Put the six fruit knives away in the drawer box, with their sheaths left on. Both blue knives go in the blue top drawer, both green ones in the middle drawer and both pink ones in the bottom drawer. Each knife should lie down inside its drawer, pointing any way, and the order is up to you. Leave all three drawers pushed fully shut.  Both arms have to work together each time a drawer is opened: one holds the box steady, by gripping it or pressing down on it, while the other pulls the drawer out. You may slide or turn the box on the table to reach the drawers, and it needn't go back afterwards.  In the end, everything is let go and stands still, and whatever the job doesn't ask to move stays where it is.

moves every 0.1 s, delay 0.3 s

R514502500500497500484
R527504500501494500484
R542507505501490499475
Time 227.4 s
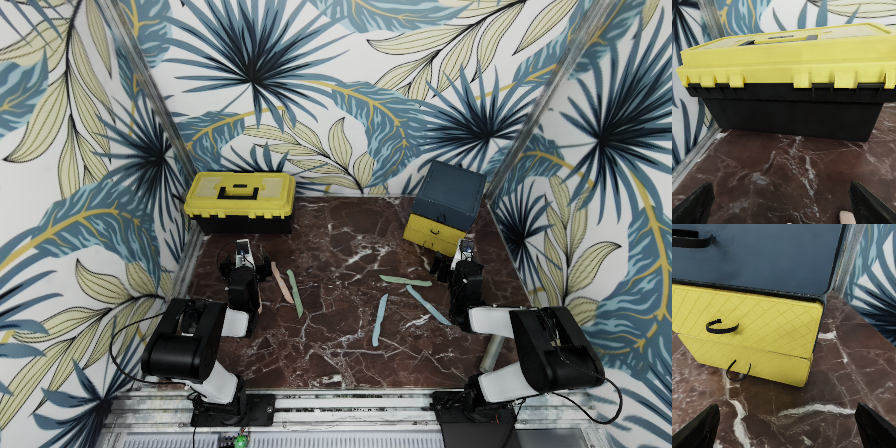C552 R595702372522534591597499477093 L433697373476521595597510522094

R543508512503484499483
R538506528505479499475
R534499543509475498484
R526492561513473498476
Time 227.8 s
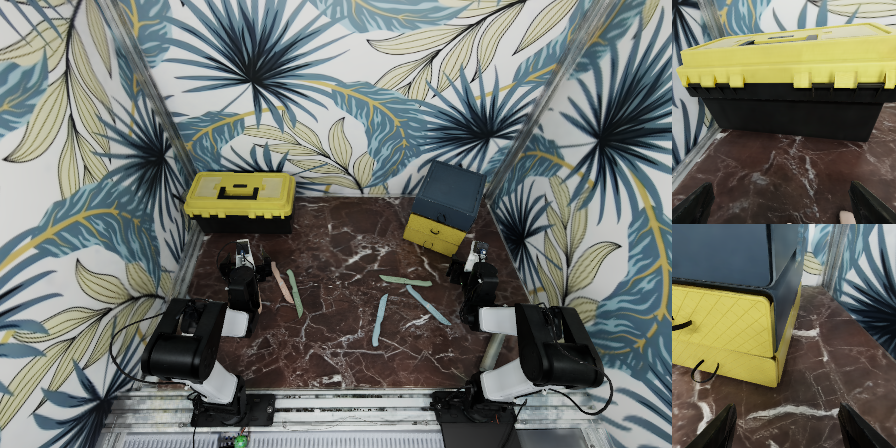C552 R610707371521538590597500477062 L433697373476521595597510522094

R521492568514473497483
R513495572512476498475
R509499572511479499483
R503500564509483500484
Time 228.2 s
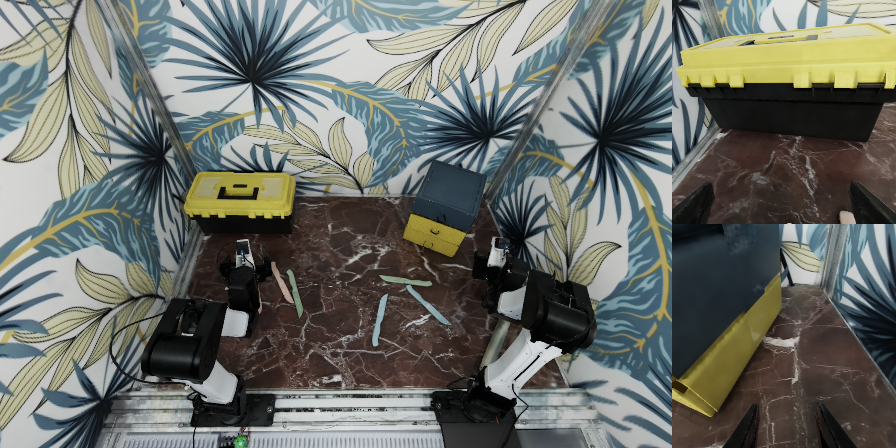C552 R626712387506533594600502493030 L433697373476521595597510522094

R501505555506487501492
R497507531502491501500
R494506515500494501500
R491504504499496501500
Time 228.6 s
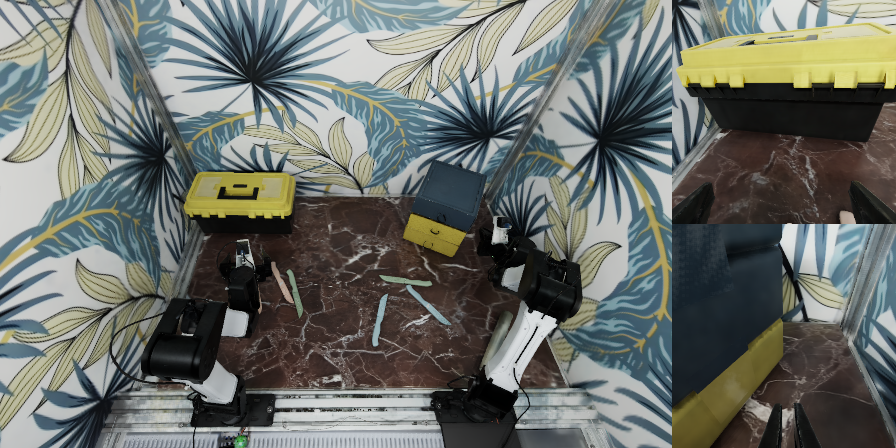C552 R632712409490522597600500510002 L433697373476521595597510522094

R493503503499497501500
R493503503
R494502503
R495501503
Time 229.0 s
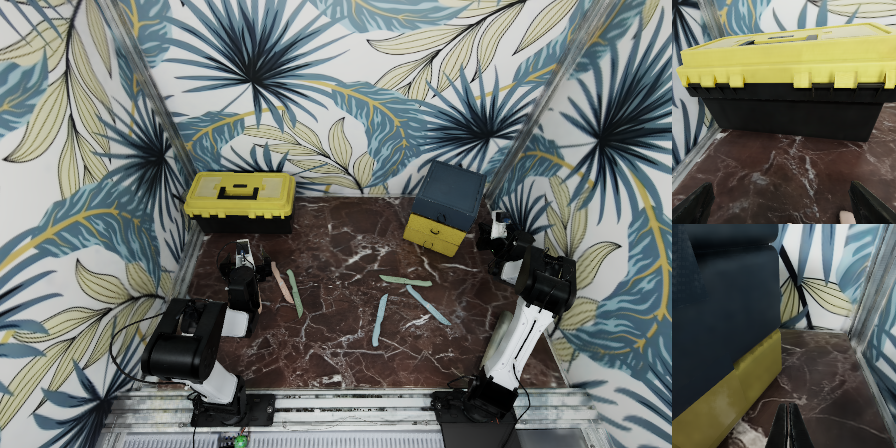C552 R632712412488521597599501512002 L433697373476521595597510522094

R497501503
R499502501
R500502500
hold
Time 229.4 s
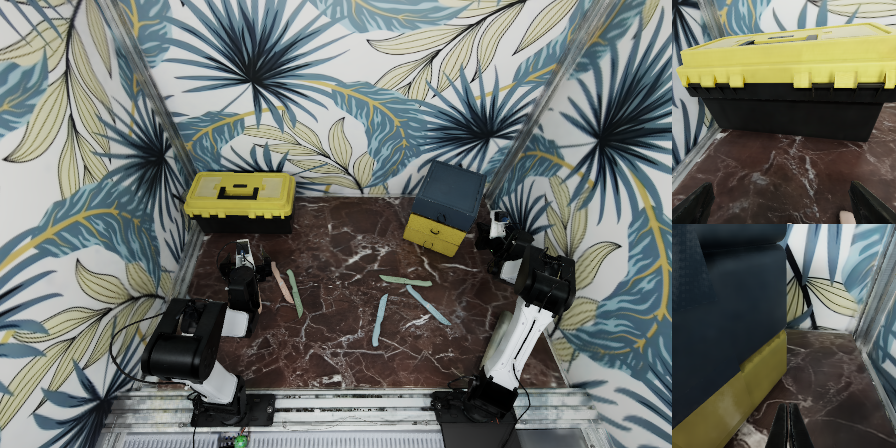C552 R630712413486522597599501515002 L433697373476521595597510522094

hold
hold
R502502507
R504505514500499499500
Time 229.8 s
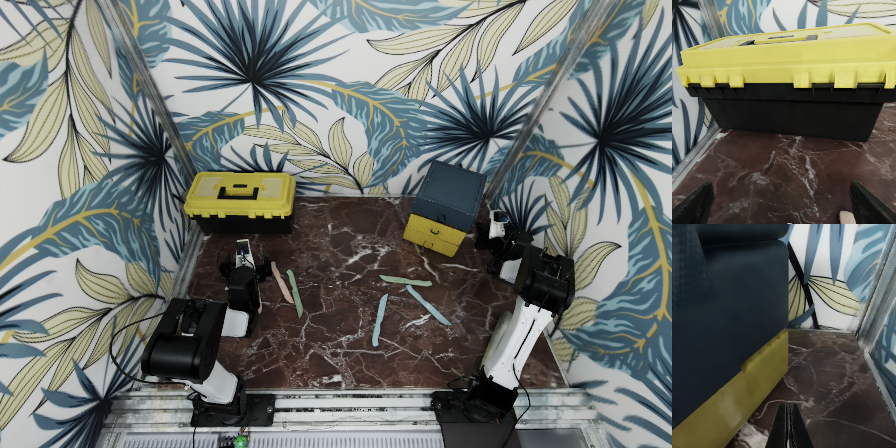C552 R630713413485522596599502515002 L433697373476521595597510522094

R502507523
R497509527
R490508524
R486507521
R483505514
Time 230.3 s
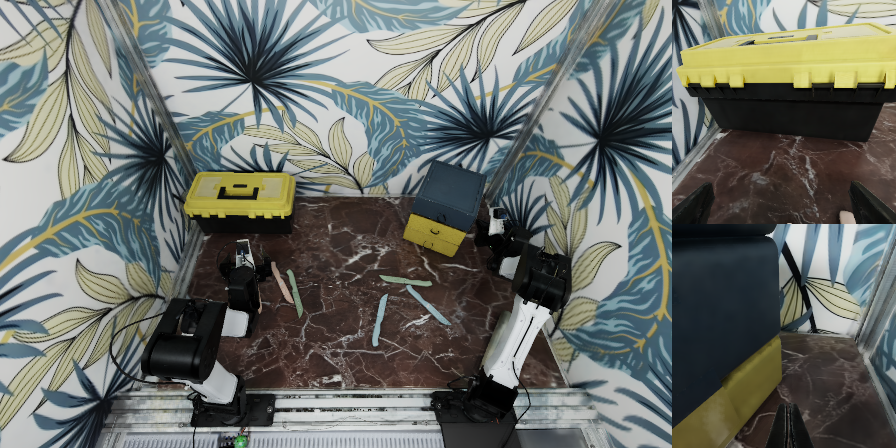C552 R631714419484521596599501516002 L433697373476521595597510522094

R482503510499502500500
R478502508500498501500
R468501509500493501500
R456501511500488501500
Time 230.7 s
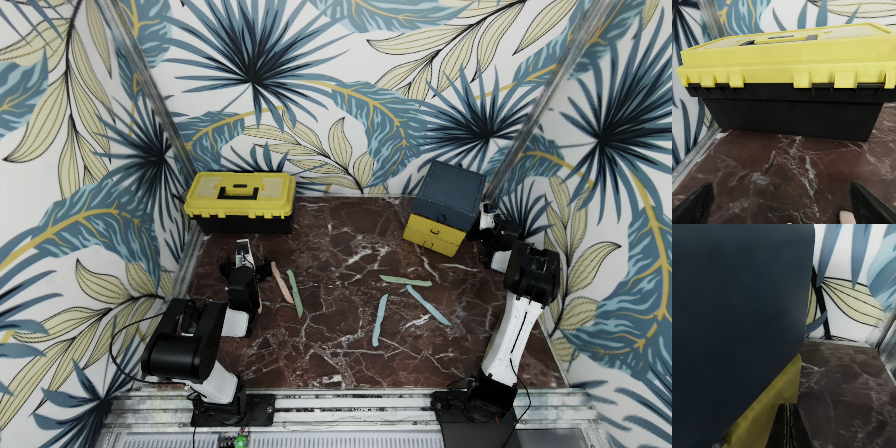C552 R626716425484522596599500516002 L433697373476521595597510522094

R447500511500484502500
R439501509499482502500
R435502507499480502500
R436502503499480502500
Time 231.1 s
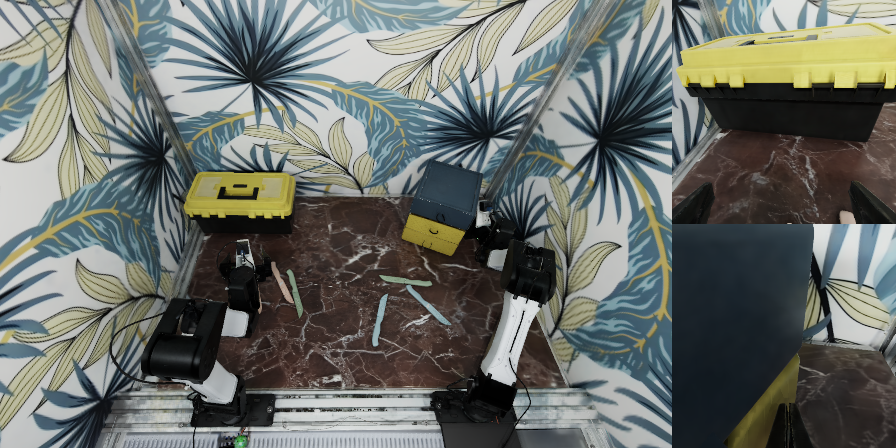C552 R622716428483522596598499518002 L433697373476521595597510522094

R438503501499480501500
R447503498499483501505
R454503497499486501505
R464504497499488501500
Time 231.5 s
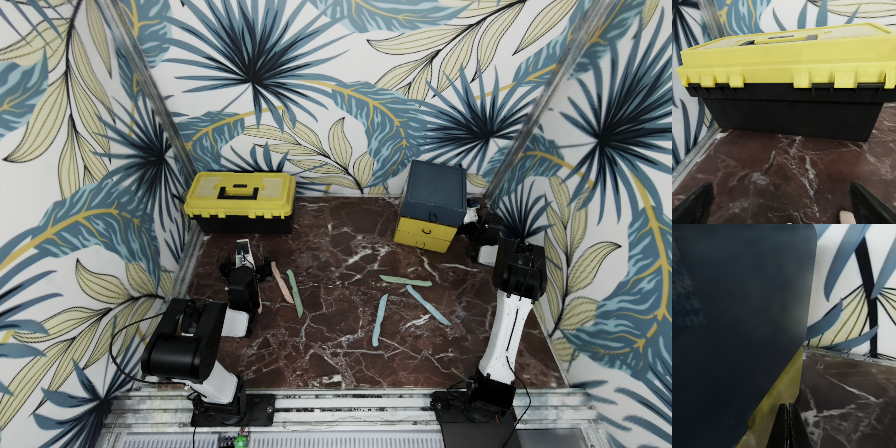C552 R609715430471522593596500530001 L433697373476521595597510522094

R472503496499490501500
R477503496499492501500
R478503496499492501500
R478503496499492501500
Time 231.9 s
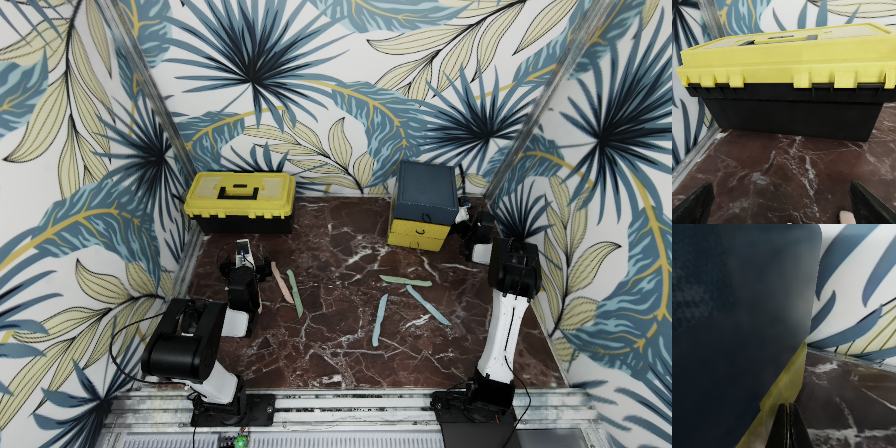C552 R603715431466522591594500535002 L433697373476521595597510522094

R478503496499492501500
R479503496499492501500
R482503497499493501500
R487503497500495501500
R495502498
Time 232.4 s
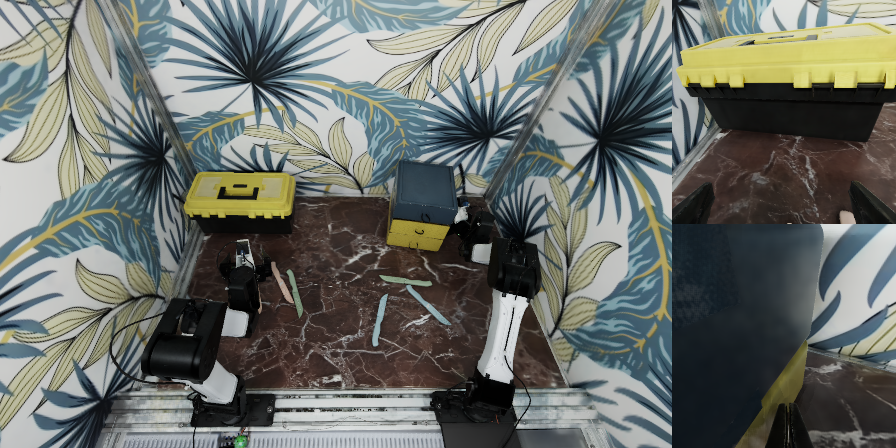C552 R600715430463522590593500538002 L433697373476521595597510522094

R502502499
R506501500
R506501501
R506501501
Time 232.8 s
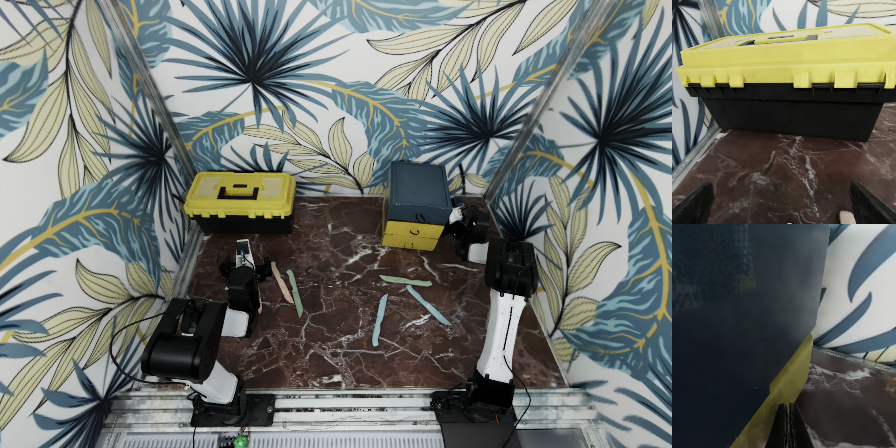C552 R595716430457522588590501543002 L433697373476521595597510522094

R506500501
R506501500
R506500500
R506500500
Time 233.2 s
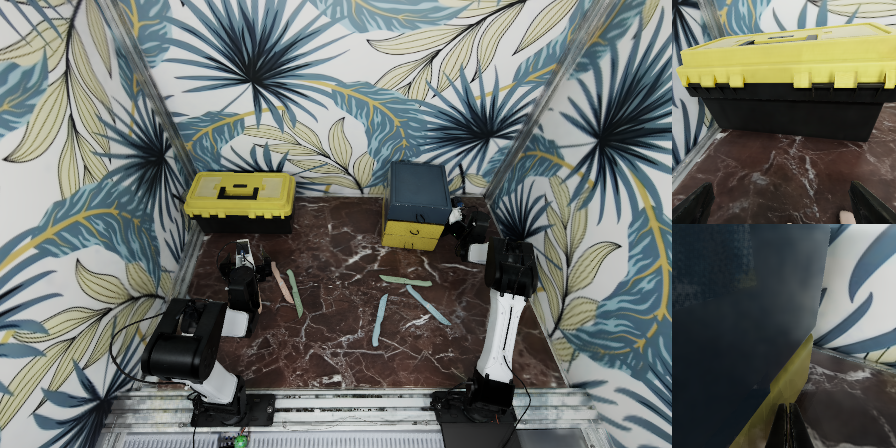C552 R595716430457521588590501544002 L433697373476521595597510522094

R506500500
R505500500
R505500500
R505501500
R505500501
R505500501
R505499501
R495499501500500500500
R486499500500498500500
R475499499500495500500
R464499499500492500500
R450498497500488500500
R437498495500484500500
R428498492499481500500
R424498490499481500500
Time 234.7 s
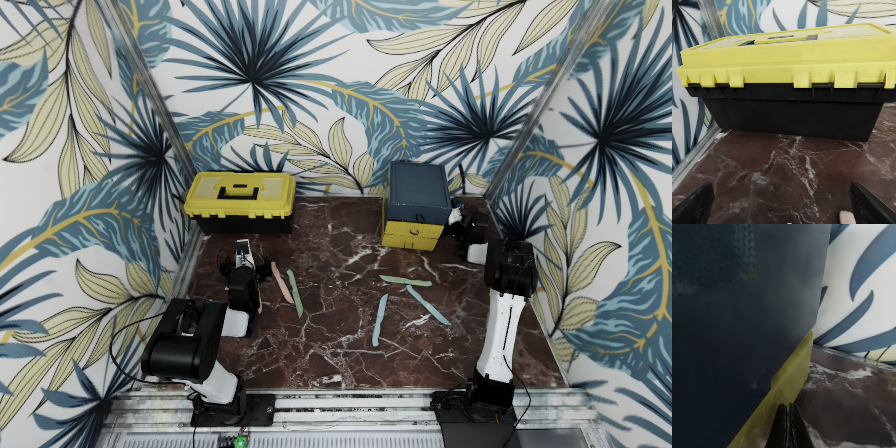C552 R594716430457522588590501543002 L433697373476521595597510522094

R428498488499482500500
R435498488500483500500
R446497488500485501500
R455497488500487501500
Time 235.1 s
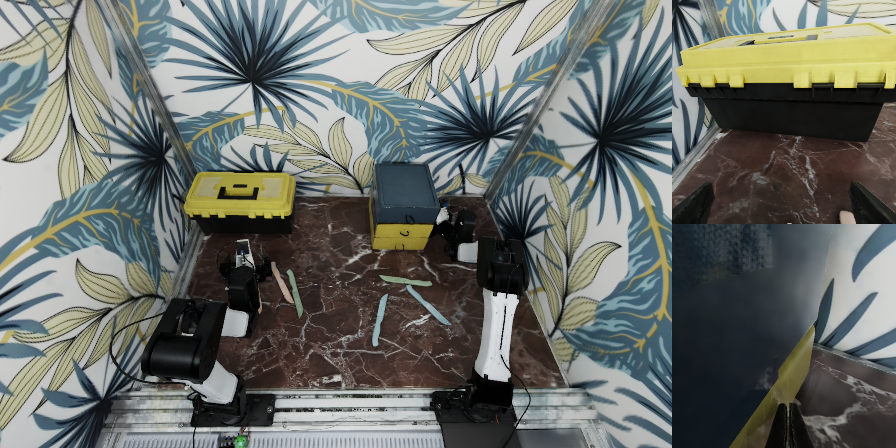C552 R579717429448522583585501553002 L433697373476521595597510522094

R468498490499489500500
R477498492499491500500
R479497492499491500500
R479497492499491501500
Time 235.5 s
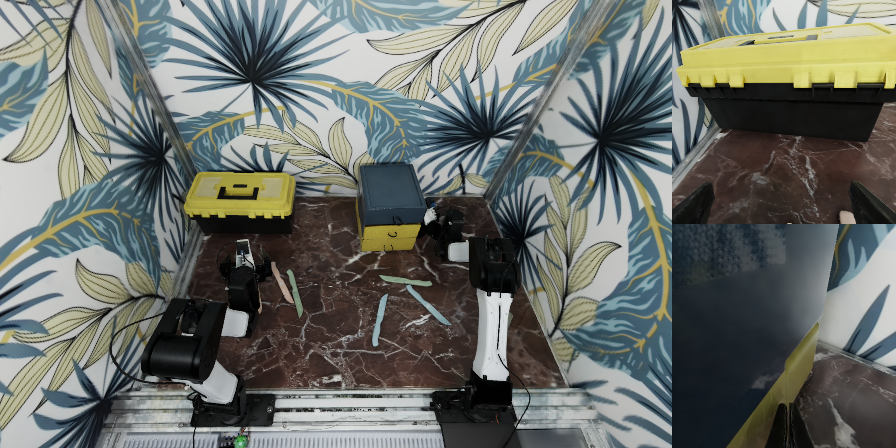C552 R570717428443522579581501558002 L433697373476521595597510522094

R479497492499491501500
R479497492499491501500
R479497492499491501500
R479497492499491501500
R480497493499492501500
R482497495500493500500
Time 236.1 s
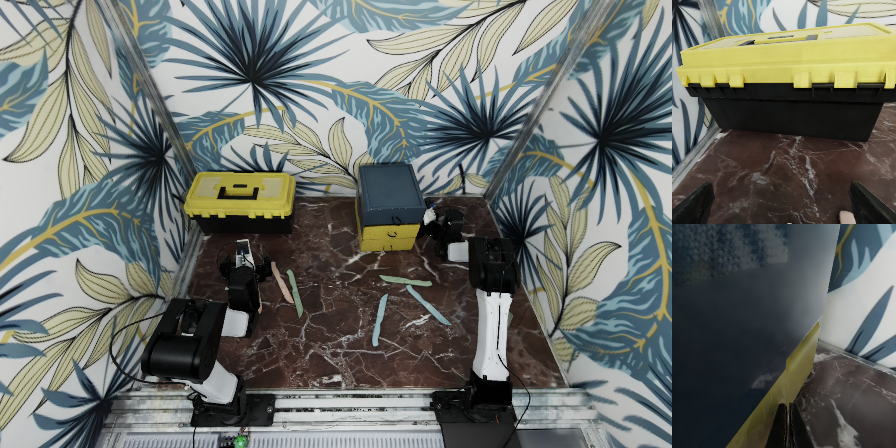C552 R570717428443522579581500559002 L433697373476521595597510522094

R485496497500495500500
R490495499501497500500
R497494501
R503493503
